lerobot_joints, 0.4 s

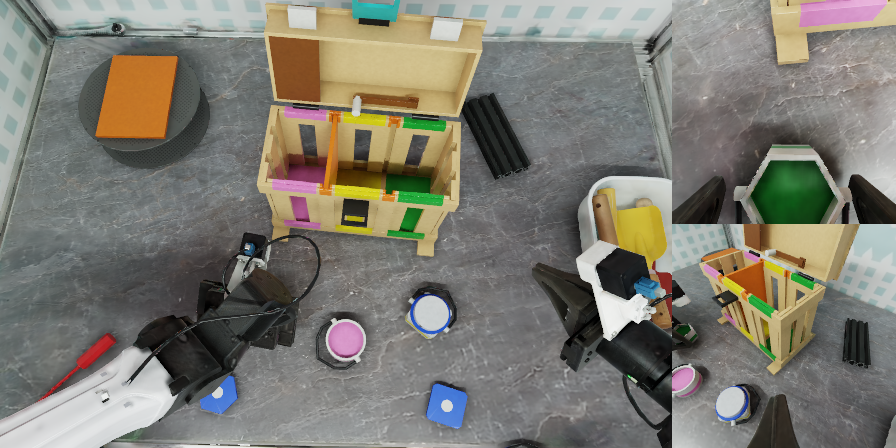R joints -7 39 32 -25 -41 -24, 249 -226 208, 72 57 -40, 62 -78 2, 0. L joints -45 83 36 -17 -17 -31, 246 126 25, 49 -8 -87, -16 -99 0, 88. Camera 122 1 729, 33 2 -94, 3 -100 -1
{"right_j1.pos": -6.9, "right_j2.pos": 38.9, "right_j3.pos": 31.9, "right_j4.pos": -25.1, "right_j5.pos": -41.3, "right_j6.pos": -23.8, "right_grip.pos": 0, "left_j1.pos": -45.3, "left_j2.pos": 83.5, "left_j3.pos": 35.9, "left_j4.pos": -17.0, "left_j5.pos": -17.0, "left_j6.pos": -30.9, "left_grip.pos": 99}

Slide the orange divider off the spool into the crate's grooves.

{"right_j1.pos": -6.9, "right_j2.pos": 38.9, "right_j3.pos": 31.9, "right_j4.pos": -25.1, "right_j5.pos": -41.3, "right_j6.pos": -23.8, "right_grip.pos": 0, "left_j1.pos": -45.5, "left_j2.pos": 82.9, "left_j3.pos": 36.0, "left_j4.pos": -17.0, "left_j5.pos": -17.3, "left_j6.pos": -30.9, "left_grip.pos": 100}
